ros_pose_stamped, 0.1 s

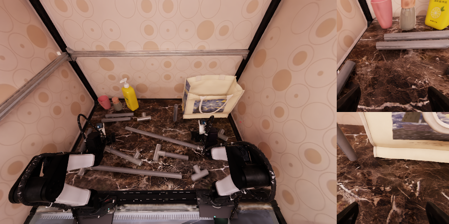R 379 -284 62, 86 10 -50, 11 -99 -1, 95. L 383 337 73, 87 18 -45, 14 -98 -14, 95. Camera -55 -51 795, 64 -4 -77, -6 -100 1
right_pose: {position: {x: 0.3794, y: -0.2840, z: 0.0623}, orientation: {x: -0.865, y: -0.043, z: -0.499, w: 0.031}}
right_gripper: {position: 0.0946}
left_pose: {position: {x: 0.3834, y: 0.3369, z: 0.0735}, orientation: {x: -0.851, y: -0.023, z: -0.516, w: 0.094}}
left_gripper: {position: 0.0946}

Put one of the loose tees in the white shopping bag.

right_pose: {position: {x: 0.3797, y: -0.2900, z: 0.0634}, orientation: {x: -0.873, y: -0.061, z: -0.483, w: 0.016}}
right_gripper: {position: 0.0887}
left_pose: {position: {x: 0.3876, y: 0.3363, z: 0.0737}, orientation: {x: -0.860, y: 0.006, z: -0.502, w: 0.096}}
left_gripper: {position: 0.0863}
